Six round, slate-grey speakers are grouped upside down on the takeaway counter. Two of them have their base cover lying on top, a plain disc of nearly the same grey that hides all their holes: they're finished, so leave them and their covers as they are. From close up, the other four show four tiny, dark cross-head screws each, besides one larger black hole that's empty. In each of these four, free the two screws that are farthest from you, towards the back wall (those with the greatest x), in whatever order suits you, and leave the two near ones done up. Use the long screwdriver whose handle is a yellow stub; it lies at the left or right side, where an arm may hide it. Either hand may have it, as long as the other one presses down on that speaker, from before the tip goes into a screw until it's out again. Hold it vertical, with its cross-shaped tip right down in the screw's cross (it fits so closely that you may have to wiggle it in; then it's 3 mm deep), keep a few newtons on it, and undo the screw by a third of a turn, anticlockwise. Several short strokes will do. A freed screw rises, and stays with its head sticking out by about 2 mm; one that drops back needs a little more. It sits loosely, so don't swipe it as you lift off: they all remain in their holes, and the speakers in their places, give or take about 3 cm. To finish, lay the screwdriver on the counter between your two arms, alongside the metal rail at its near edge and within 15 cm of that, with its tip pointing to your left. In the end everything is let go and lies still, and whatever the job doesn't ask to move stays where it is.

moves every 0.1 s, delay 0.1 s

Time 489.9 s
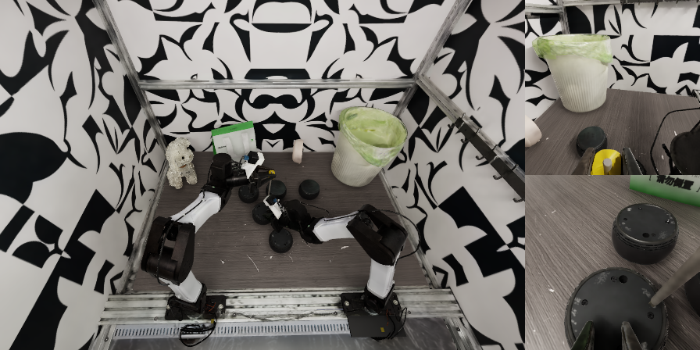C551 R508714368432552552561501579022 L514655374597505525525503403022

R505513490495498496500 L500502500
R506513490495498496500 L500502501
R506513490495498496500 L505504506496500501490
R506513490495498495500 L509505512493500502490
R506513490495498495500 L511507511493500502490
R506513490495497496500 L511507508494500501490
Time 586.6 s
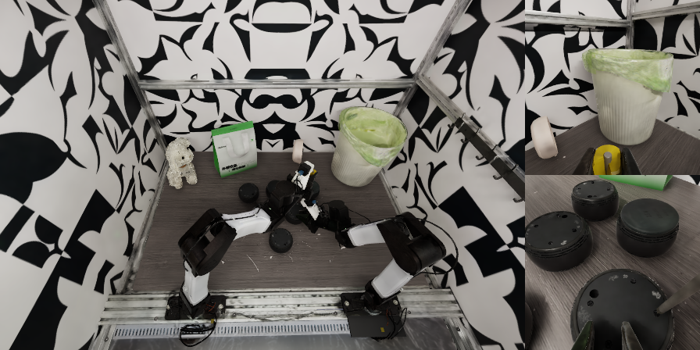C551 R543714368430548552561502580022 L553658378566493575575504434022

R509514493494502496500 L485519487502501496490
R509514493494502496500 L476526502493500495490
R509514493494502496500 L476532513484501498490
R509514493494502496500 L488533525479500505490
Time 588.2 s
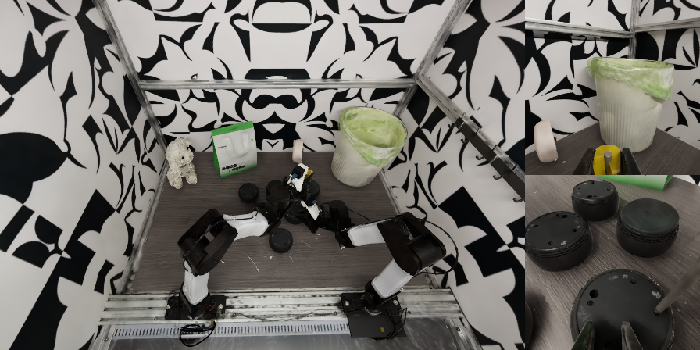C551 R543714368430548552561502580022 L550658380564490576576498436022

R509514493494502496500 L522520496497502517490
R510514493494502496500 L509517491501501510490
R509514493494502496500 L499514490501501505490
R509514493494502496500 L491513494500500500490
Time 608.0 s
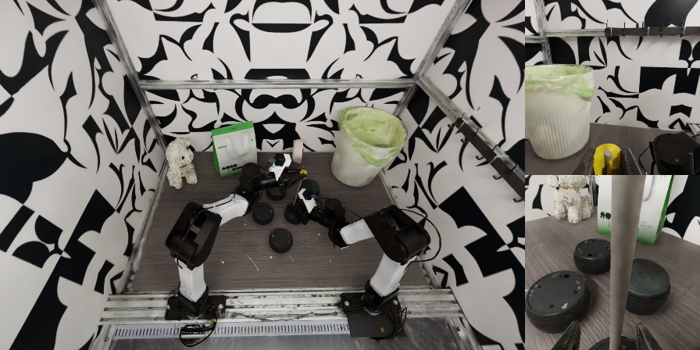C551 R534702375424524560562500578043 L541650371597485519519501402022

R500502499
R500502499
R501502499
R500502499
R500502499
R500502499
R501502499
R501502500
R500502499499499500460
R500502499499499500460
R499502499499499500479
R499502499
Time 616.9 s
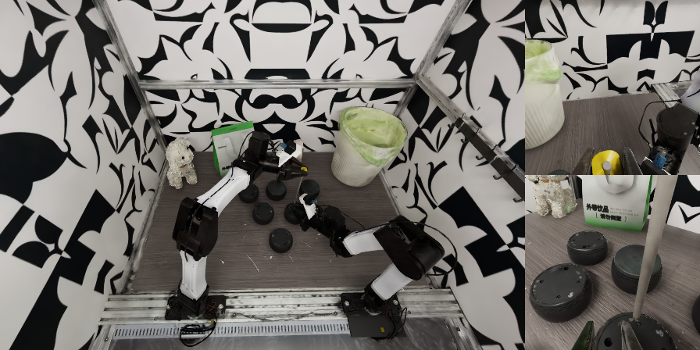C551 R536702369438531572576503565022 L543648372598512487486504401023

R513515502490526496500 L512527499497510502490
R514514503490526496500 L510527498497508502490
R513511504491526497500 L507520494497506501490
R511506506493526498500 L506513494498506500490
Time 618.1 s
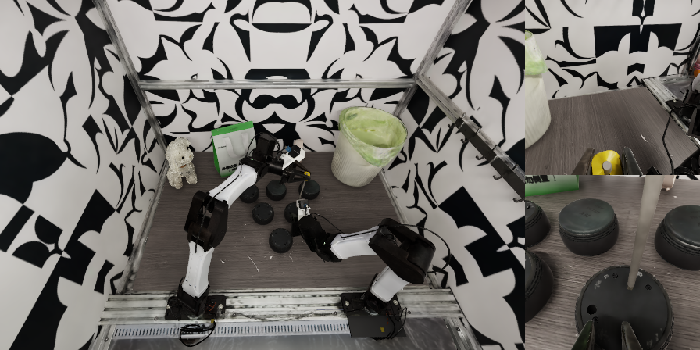C551 R541714366478550584597504523022 L546657372597513478478501403023

R507510499496505494500
R508511498496504494500
R509513497495504493500
R510516496494503492500
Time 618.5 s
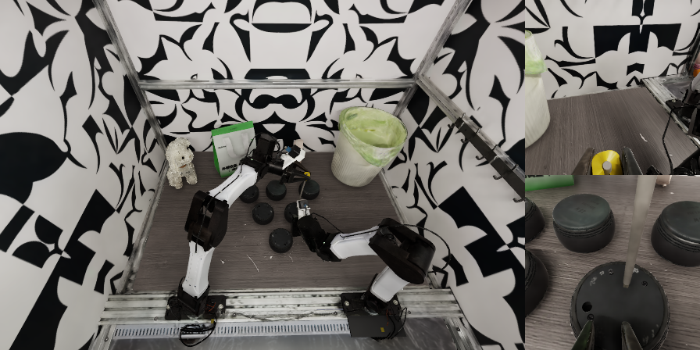C551 R541714366480551583597503522022 L546656372597513478478501403023

R511518495493503491500
R511518494494503491500
R511517494494503491500
R511518494494503492500
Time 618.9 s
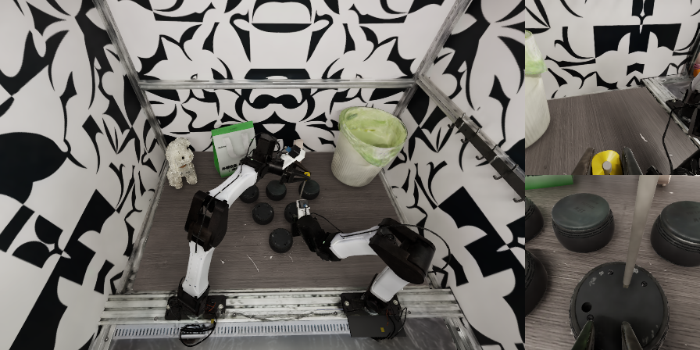C551 R541714366480552583598502522022 L546656372597513478478501403023

R511518494494503492500
R511518494494503492500
R511517494494503492500
R511517494494503492500
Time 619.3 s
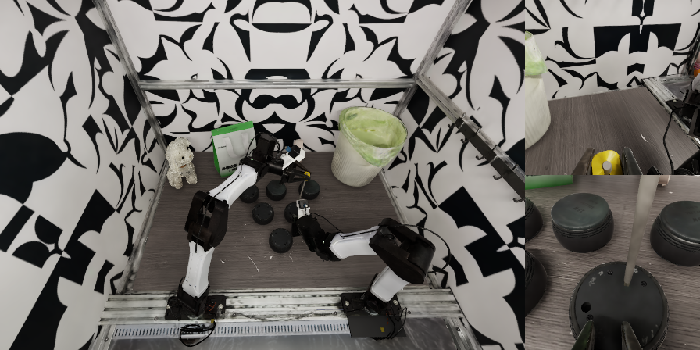C551 R542714366481552583598502521022 L546656372597513478478501403023

R511517494494502492500
R511517494494502492500
R510517494495501493500
R509516494495500494500
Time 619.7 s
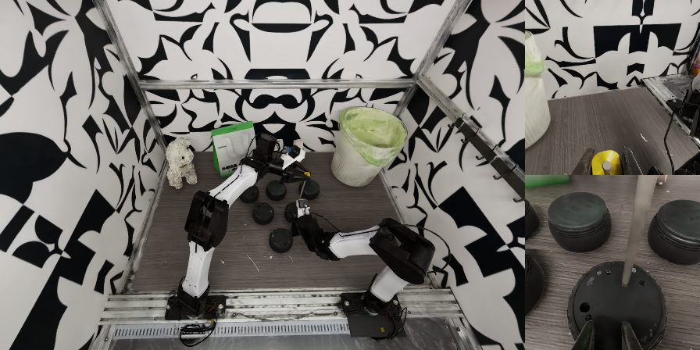C551 R542714366483552583598501519022 L546657372597513478478501403023

R509516494495500494500
R507515494495500494500
R507515494495500494500
R507515494495500494500 L501499500
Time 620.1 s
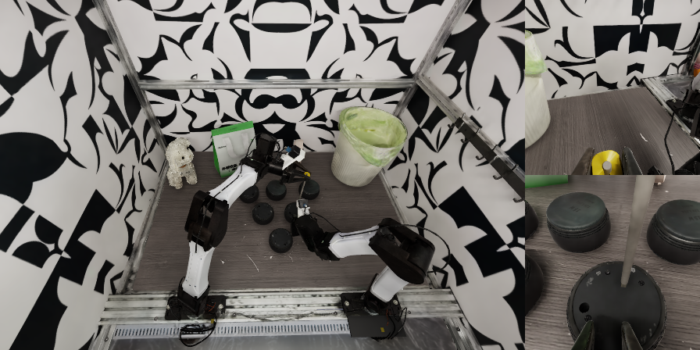C551 R542714366483552584598501519022 L546657372597513478478501403023

R507516493495499494500 L502500501501500499490
R507515494495499495500 L504500502
R507516493495499495500 L506501503
R507515493495499495500 L507502504
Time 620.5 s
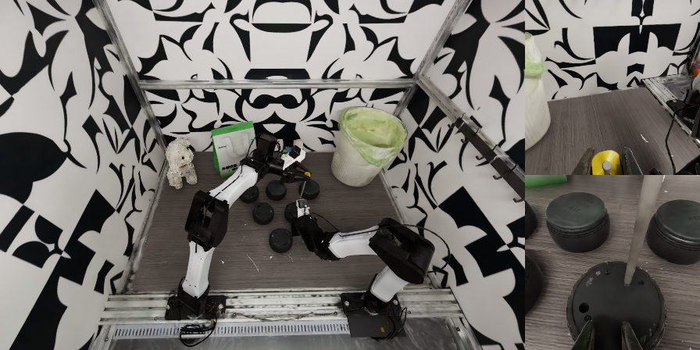C551 R542714366484552584598501519022 L547656372597512478477502403023

R507516493495499494500 L509503506
R507515494495499495500 L509505508
R507516494495499495500 L510506510
R507516493495499495500 L508506511
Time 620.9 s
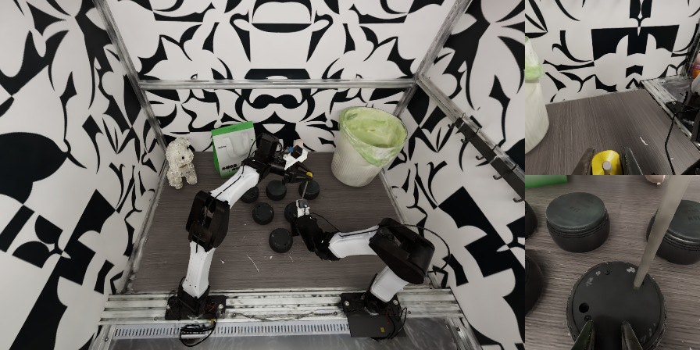C551 R542714366484552584598501519022 L548656372597512477476502403023

R507515493495499494500 L507507510
R507516493495499495500 L505506510
R507516493495499495500 L504506510
R507516494495499495500 L504506509
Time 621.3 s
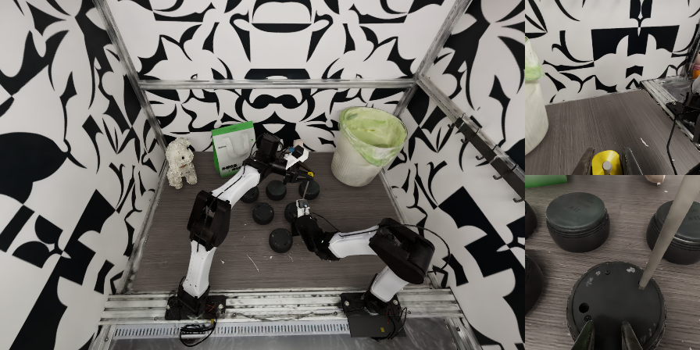C551 R542714366484552584598501519022 L549656372596512476476502403023

R507516494495499494500 L504506509
R507515493495499494500 L503508508
R507515494495499495500 L502507506
R507516494495499495500 L501510504498498502490
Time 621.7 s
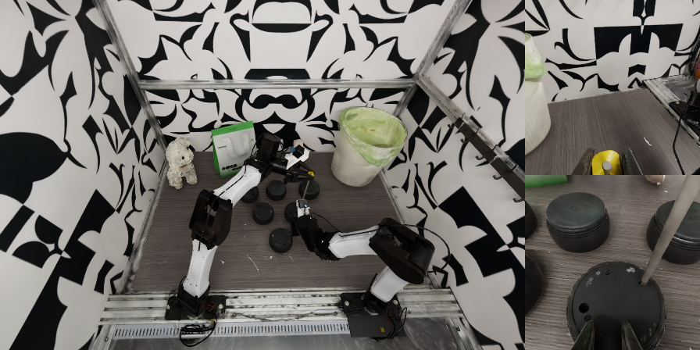C551 R542714366484552584598501519022 L550658374597512477477501403023

R507516493495499495500 L500513503496498504490
R507516493495499495500 L504510506495499504490
R507515493495499495500 L508507509494499505490
R507516493495499494500 L499504513494500499490
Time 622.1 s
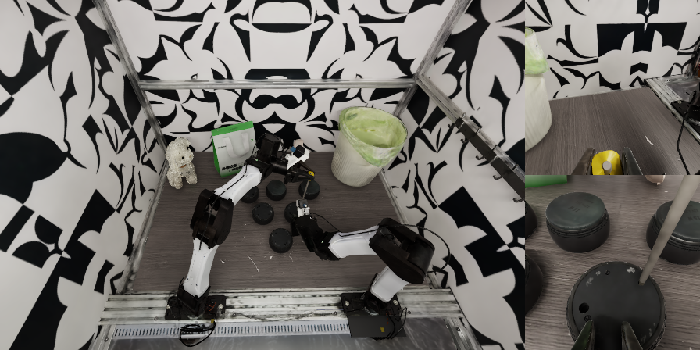C551 R542714366484552584598501519022 L551658376597513478478500402023

R507516494495499494500 L487502513495500494490
R507516493495499495500 L481508499500500493490
R506515493495498495500 L480514485505499495490
R506516493495498495500 L493518476506498505490
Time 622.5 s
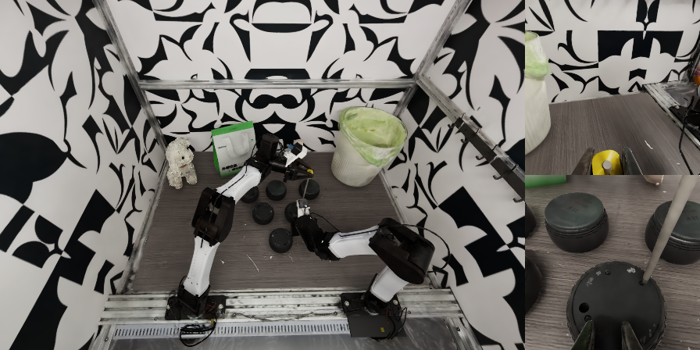C551 R542714366484552584598501518022 L548658375597507477476502403023

R506516493495498495500 L505523476503497514490
R506515493495498495500 L515519491496498517490
R506516493495498495500 L519514502491498518490
R506516493495498495500 L509508519488499509490
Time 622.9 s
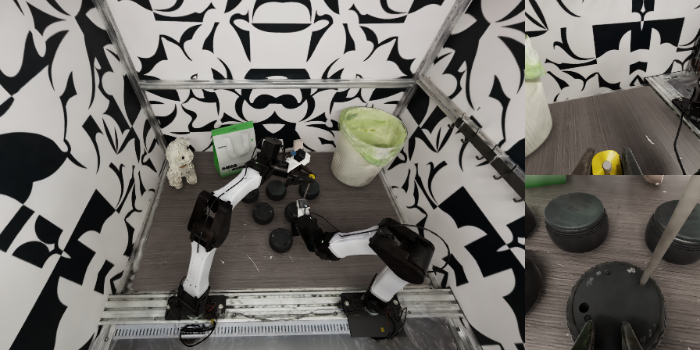C551 R542714366484552584598501518022 L553658372596516478477504403023

R506515493495498495500 L496505530487498501490
R506516493495498495500 L490507522488499499490
R506516493495498495500 L479503513494500493490
R506516493495498495500 L473504505499500489490
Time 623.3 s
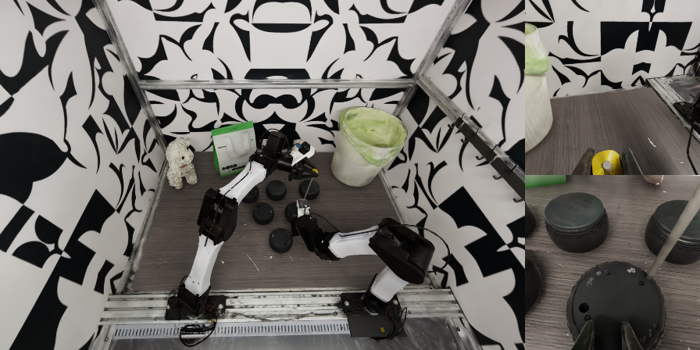C551 R542714366484552584598501518022 L553658379597514479479497402023

R506516493495498495500 L477511486503500493490
R506515493495498495500 L486518475506498499490
R506516493495498495500 L502522474503498509490
R506516493495498495500 L513524475499498517490
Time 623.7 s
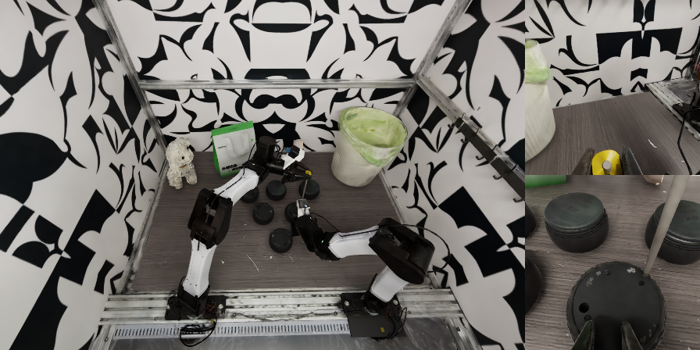C551 R542714366484552584598501518022 L548658374597508478478508403023

R506515493495498495500 L520519490492499517490
R506516493495498495500 L520513503487500516490
R506515493495498495500 L505511519487499507490
R506516493495498495500 L490510525488498501490
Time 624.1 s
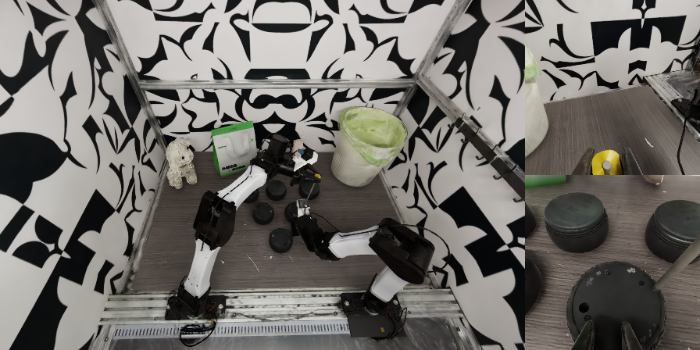C551 R542714366484552584598501518022 L557658373596517477476502403023

R506516493495498495500 L480508523489498497490
R506516493495498495500 L483505517492499497490
R506516493495498495500 L485506504497501496490
R506516493495498495500 L488507492500502496490
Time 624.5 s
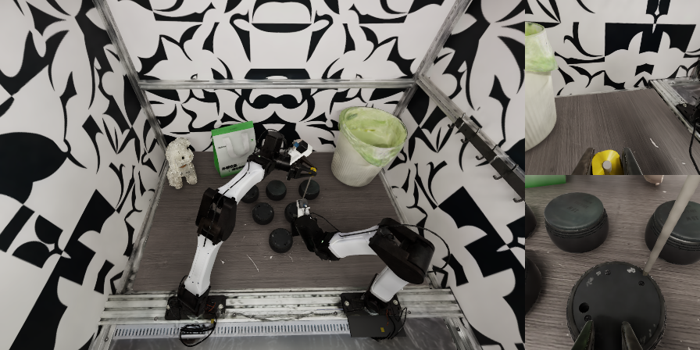C551 R542714366484552584598501518022 L552658380597513480481497402023

R506516493495498495500 L487507487502502497490
R506516493495498495500 L488508489502501498490
R506516493495498495500 L493507491
R506516493495498495500 L497505491500501502490
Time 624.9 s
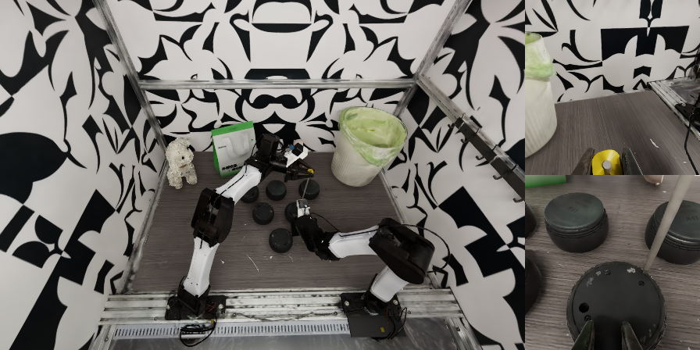C551 R542714366484552584598501518022 L550658377597510479479503402023

R506516493495498495500 L500504491499501503490
R506516493495498495500 L500503490499501504490
R506516493495498495500 L500503491499500504490
R506515493495498495500 L500503493498500503490
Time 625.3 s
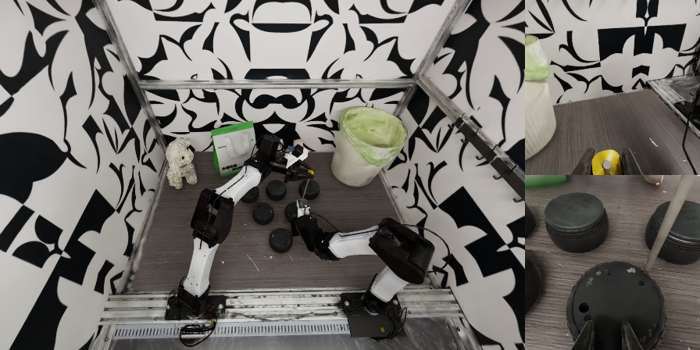C551 R542714366484552584598501518022 L550658376597511478478504403023

R506516493495498495500 L499503494498500503490
R506516493495498495500 L498503495497500503490
R506516493495498495500 L498502495497500503490
R506515493495498495500 L498502495497499503490
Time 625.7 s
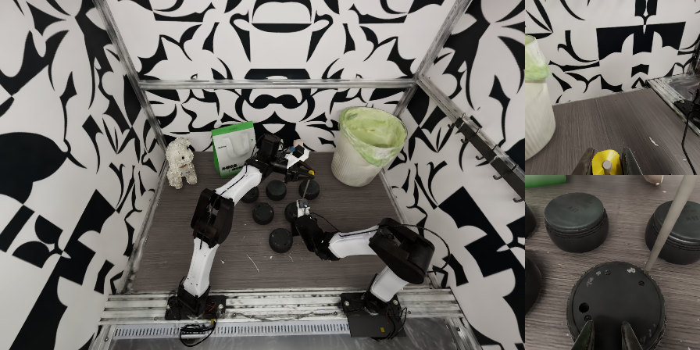C551 R542714366484552584598501518022 L551658375597511478477505403023

R506516493495498495500 L498503496497499503490
R506516493495498495500 L498503497497499502490
R506516493495498495500 L498502498497500501490
R506515493495498495500 L498502498
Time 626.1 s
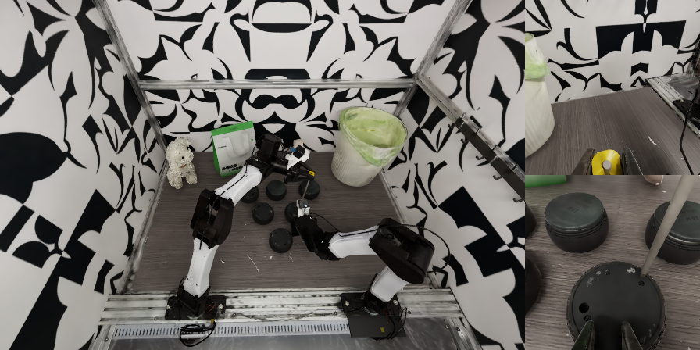C551 R542714366484552584598501518022 L550658375597512478477504403023

R506516493495498495500 L499502499
R506516493495498495500 L499502499
R506516493495498495500 L499502500
R506516493495498495500
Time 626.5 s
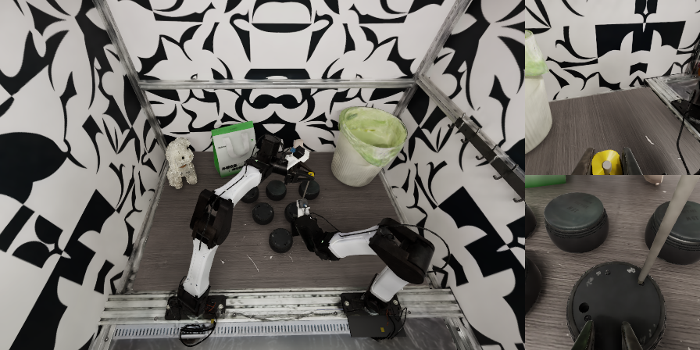C551 R542714366484552584598501518022 L550659374597513478478502403023

R506515493495498495500
R506516493495498495500 L495500499501501498490
R506516493495498495500 L490499498502501497490
R506516493495498495500 L488499496503502495490
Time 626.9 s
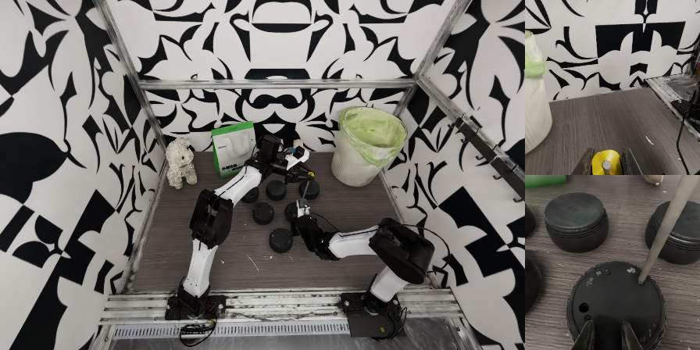C551 R542714366484552584598501518022 L550659373597512478477503403023

R506516493495498495500 L487499495503502495490
R506516493495498495500 L489499497503501495490
R506516493495498495500 L491499497502500496490
R506515493495498495500 L492500497502500496490
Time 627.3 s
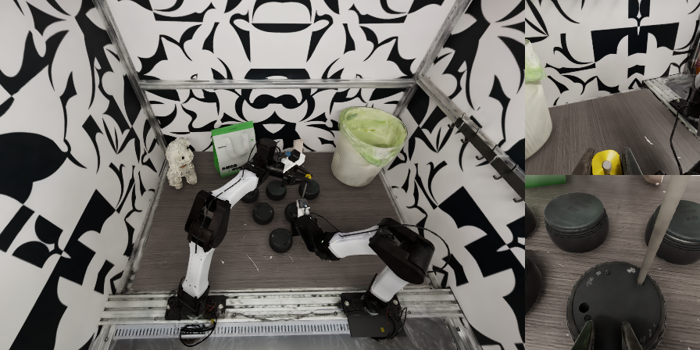C551 R542714366484552584598501518022 L547659371597508477477508403023

R506516493495498495500 L493499498502500496490
R506516493495498495500 L495499500
R506516493495498495500 L498499501
R506516493495498495500 L500499500
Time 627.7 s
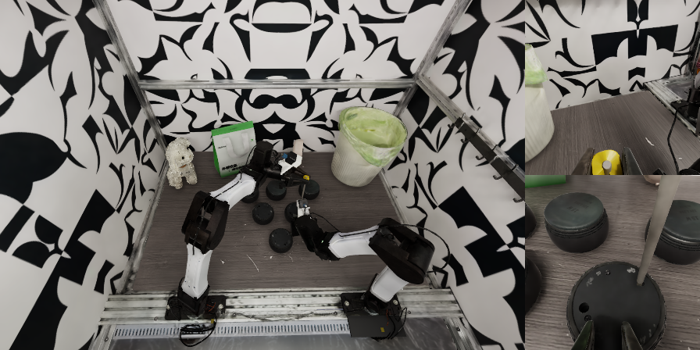C551 R542714366484552584598501518022 L546659370597506478478510403023

R506516493495498495500 L502499499500502499490
R506515493495498495500 L502499499
R506516493495498495500
R506516493495498495500 L501499501
R506515493495498495500 L501499502
R506516493495498495500 L501499501
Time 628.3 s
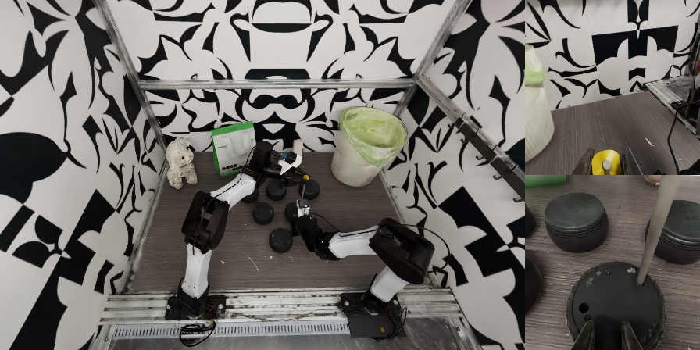C551 R542714366484552584598501518022 L546659370597506478478509403023

R506516493495498495500 L502499501
R506516493495498495500
R506516493495498495500
R506516493495498495500
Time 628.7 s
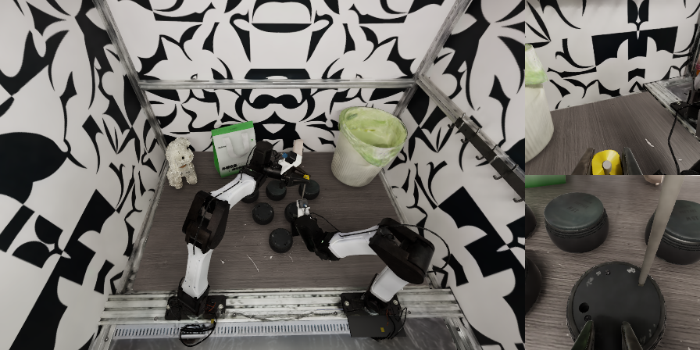C551 R542714366484552584598501518022 L546659371597505477477509403023

R506516493495498495500
R506516493495498495500
R506515493495498495500
R506516493495498495500
R506516493495498495500
R506516493495498495500 L498501501
R506516493495498495500 L496502501501499501490
R506516493495498495500 L496502501
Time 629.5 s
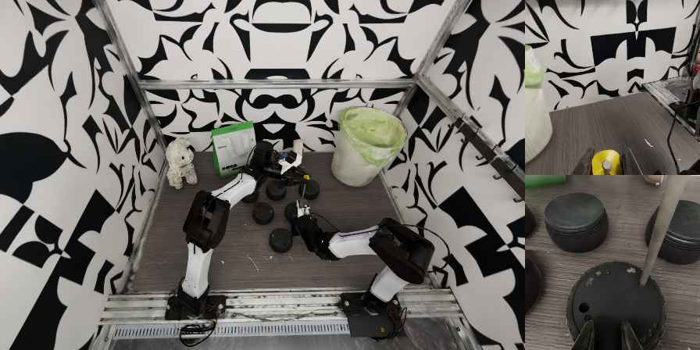C551 R542714366484552584598501518022 L546659371597505477476509403023

R506516493495498495500 L498502500
R506516493495498495500 L498502501
R506516493495498495500 L499502502
R506515493495498495500 L500502501
